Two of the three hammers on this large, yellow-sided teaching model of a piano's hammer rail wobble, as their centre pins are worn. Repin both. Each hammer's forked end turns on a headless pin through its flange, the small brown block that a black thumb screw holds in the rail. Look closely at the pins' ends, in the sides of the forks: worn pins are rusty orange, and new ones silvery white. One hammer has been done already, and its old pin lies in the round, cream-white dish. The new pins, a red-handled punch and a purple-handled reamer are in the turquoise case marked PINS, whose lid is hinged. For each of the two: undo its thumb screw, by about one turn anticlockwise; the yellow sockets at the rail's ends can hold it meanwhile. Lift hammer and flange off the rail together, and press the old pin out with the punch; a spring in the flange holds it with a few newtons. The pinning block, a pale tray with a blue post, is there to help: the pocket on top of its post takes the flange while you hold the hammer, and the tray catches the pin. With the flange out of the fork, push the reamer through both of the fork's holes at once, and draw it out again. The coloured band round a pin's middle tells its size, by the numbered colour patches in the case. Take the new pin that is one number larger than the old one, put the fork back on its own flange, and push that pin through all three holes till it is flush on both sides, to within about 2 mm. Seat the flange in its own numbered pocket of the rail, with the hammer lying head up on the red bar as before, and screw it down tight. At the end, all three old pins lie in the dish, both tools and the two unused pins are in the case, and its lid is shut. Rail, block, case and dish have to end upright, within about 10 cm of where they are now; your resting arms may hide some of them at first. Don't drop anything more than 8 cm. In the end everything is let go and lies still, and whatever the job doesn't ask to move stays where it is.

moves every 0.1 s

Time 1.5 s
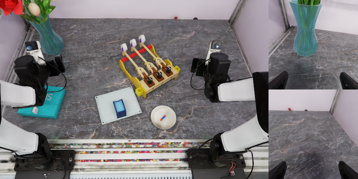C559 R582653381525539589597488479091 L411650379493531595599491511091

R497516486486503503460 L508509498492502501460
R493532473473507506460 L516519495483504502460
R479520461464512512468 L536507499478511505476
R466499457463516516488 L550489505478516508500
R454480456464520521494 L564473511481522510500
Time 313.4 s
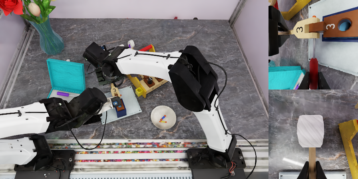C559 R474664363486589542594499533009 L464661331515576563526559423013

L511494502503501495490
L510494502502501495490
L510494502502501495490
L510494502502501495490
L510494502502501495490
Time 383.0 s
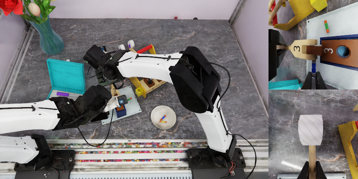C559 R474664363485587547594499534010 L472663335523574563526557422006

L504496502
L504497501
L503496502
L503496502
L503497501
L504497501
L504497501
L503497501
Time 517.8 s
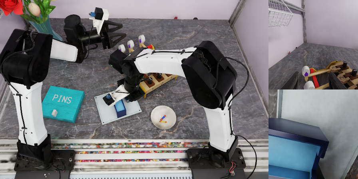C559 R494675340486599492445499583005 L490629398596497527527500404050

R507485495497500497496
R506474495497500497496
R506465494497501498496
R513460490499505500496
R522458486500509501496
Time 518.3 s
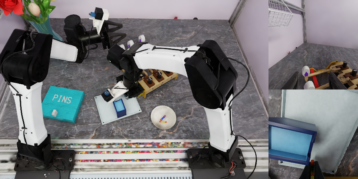C559 R494668341488599492446500584005 L490629398596497527527500404050

R543460474501519502496
R559465465501527502496
R571477460500536501496
R570484463500541501496
R556490477501546503496
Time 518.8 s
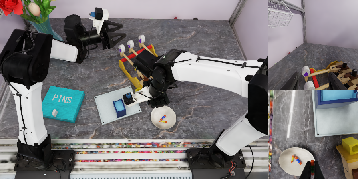C559 R519660327487599498479499598005 L490629398596497527527500404050

R542493489502549505496
R524503500502543507496
R515513504502537507496
R511520500499524504496
R509521496498514502496
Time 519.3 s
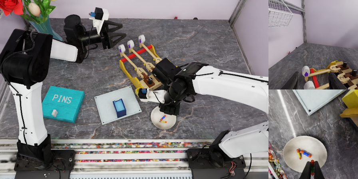C559 R529665326486599505523499597005 L490629398596497527527500404050

R504511496499507502496
R501505497500504502496
R500500498500503502496
R500500497
R501500496
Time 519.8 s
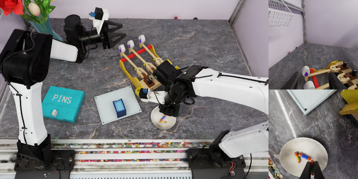C559 R529667326485599506528498596005 L490629398596497527527500404050

R502500495
R502499496
R501498497
R500497498
R499497498
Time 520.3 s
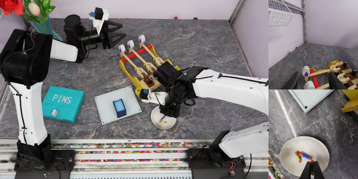C559 R530667325485599506529499596005 L490629398596497527527500404050

R499498498
hold
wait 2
R497505502500499502496
R494510505502499503496
R496515503501499501496
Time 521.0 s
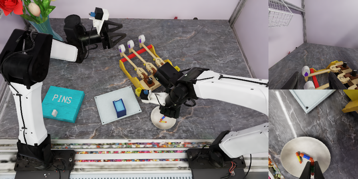C559 R530668325484598506529499596005 L490629398596497527527500404050

R498518501500499500496
R499514501
R499510502
R497505503
R497504503
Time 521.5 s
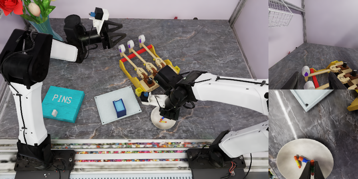C559 R530671324484598506529499596005 L490629398596497527527500404050

R498505502
R498505502
R499504502
R499502501
hold
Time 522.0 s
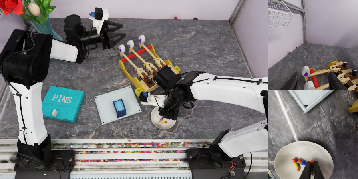C559 R529672325484599506528499596005 L490629398596497527527500404050

hold
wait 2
R500500500500500500514
R500500500500501500511
R500500500500501500508
hold
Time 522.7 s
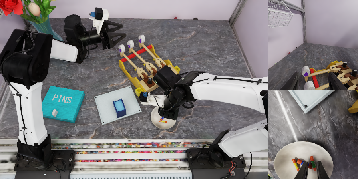C559 R529673325484598506528499596016 L490629398596497527527500404050

hold
hold
R505492494497500497500
R511484489495500495500
R511468488494500495500
R509453491496500496500
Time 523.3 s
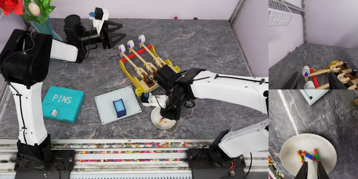C559 R531669323488599501528503596016 L490629398596497527527500404050

R504440496499500499500
R503435497
R501444500501500501500
R498454503503500502500
R501472500
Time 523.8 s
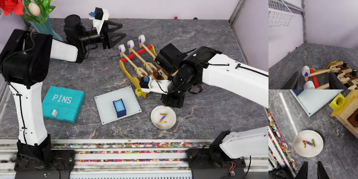C559 R529648326484599504528500596016 L490629398596497527527500404050

R502484498
R503490497
R503491498
R502491500
R501491501
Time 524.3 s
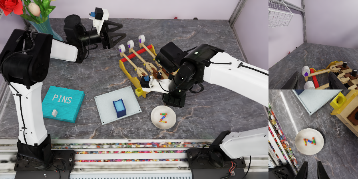C559 R530647325485599503528501596016 L490629398596497527527500404050

R500491501
R500493501
R501497501
hold
hold
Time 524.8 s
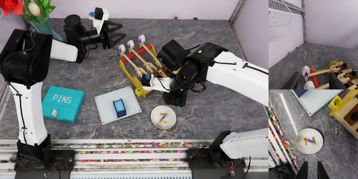C559 R530645325484599505528500596016 L490629398596497527527500404050

hold
L500511502489495503491
L500521505478490507491
L499526500466482513495
L498523494460476517500
L498516486459472519500
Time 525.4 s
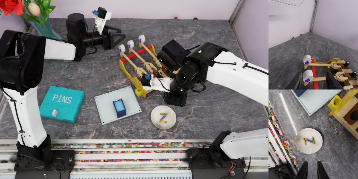C559 R530645325484599505528499596016 L489634398590517541544476414042

L497515482459469520500
L493520481458466519500
L490521481458463518500
L489515484462459516500
L488507484466456515500
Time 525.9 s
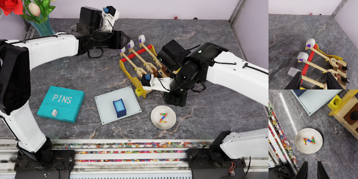C559 R530645325484599505528499596016 L491636391563556554578457454042

L488505483471453513500
L486507483474451512500
L487517482477449511500
L488528483479448510500
L492547485482450510500
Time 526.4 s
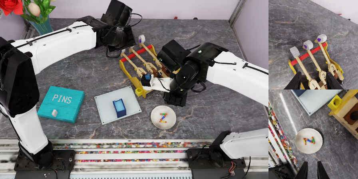C559 R530645325484599505528499596016 L495636385526576559591460512042

L495558485484452510500
L498554490489461507500
L502544495493470504500
L501532498497480502500
L502524501499488502500
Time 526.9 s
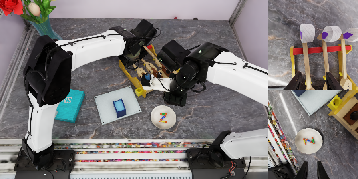C559 R530645325484599505528499596015 L499653382502585553582468547042

L499516501500493503500
L498510501500496503500
L499505501501497503500
L499503501501498503500
L499503501501498503500
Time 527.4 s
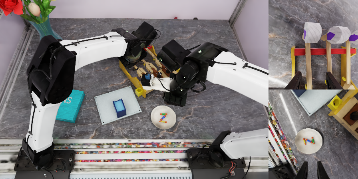C559 R530645325484599505528499596015 L498656382499585553579468552042

L499504500500499503500
L499505499500499503500
L498505498
L498504498
L498501499
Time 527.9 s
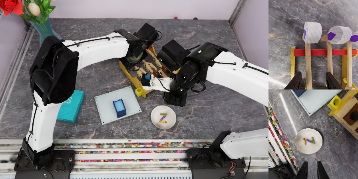C559 R530645325484599505528499596015 L498657383497584554579470553042

hold
hold
hold
hold
L503505502
L505509504501500499500
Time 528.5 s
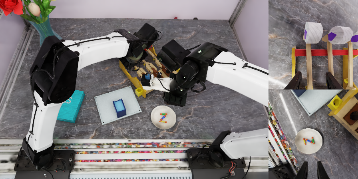C559 R530645325484599505528499596015 L498658383496585553580471553042

L506515505
L507519505
L506516504500500499500
L506512503
L506507503
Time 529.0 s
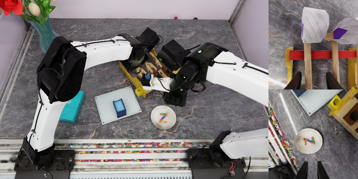C559 R530645325484599505528499596015 L499664384495585552580472553042

L508501504
L510497505
L510497505
L507499502
L503501500
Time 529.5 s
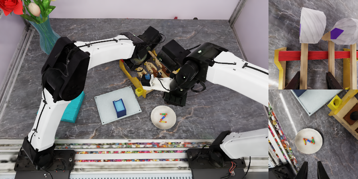C559 R530645325484599505528499596015 L502663386496585553579470553042

L501502498
hold
L501501499
L501501499
L501501499
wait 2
L496501497
L492500494499500501500
L487492490498500502500
L483480488
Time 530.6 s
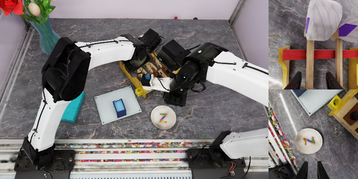C559 R530645325484599505528499596015 L501666384494586551580473554042

L485461491501500499500
L487444493504500496500
L488434484508500490500
L486433473511500486500
L479439459511500485500
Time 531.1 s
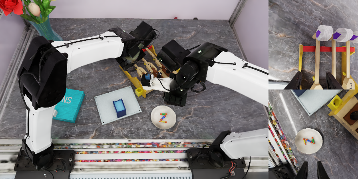C559 R530645325484599505528499596015 L494650377498584555579467552042

L480442455511500484500
L485455463509500486500
L488466473507500489500
L493481487505499492500
L497491495503500495500
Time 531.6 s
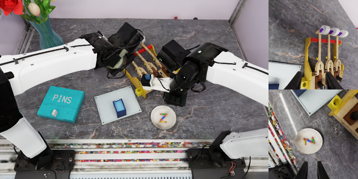C559 R530645325484599505528499596015 L489637364508579561574454549042

L499494499502500497500
L500492500502500497500
L500492500502500497500
L500492500502500497500
L500492500502500497500
L500493499502500497500
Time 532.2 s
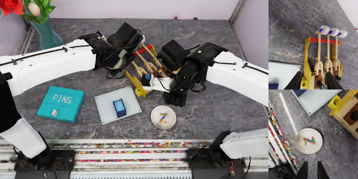C559 R530645325484599505528499596015 L489636364509578562573453549042

L499495499
hold
hold
L501502500
L501502500
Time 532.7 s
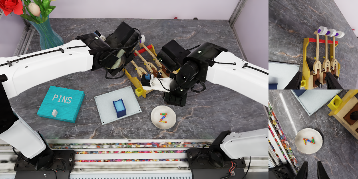C559 R530645325484599505528499596015 L488635364510577563572451548042

L500502500
L500502500
hold
hold
hold
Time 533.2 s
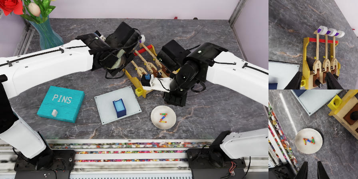C559 R530645325484599505528499596015 L489635364511577563572451548042

hold
hold
hold
hold
hold
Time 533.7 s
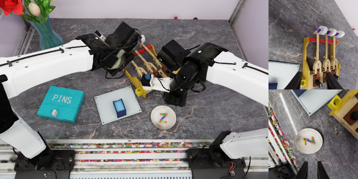C559 R530645325484599505528499596015 L489635364511577563572451548042

done
